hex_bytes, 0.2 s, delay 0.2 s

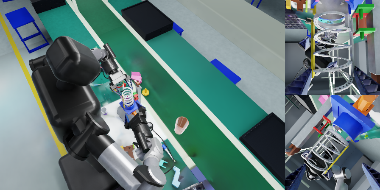R -65 976 520, -29 29 91, -63 66 -41, 102. L -93 941 608, 53 49 -69, 79 0 61, 72. Camera 1228, 0 84 53, 100 0 0

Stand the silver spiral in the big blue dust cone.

8008008008008008000138107FA80C80080080071F
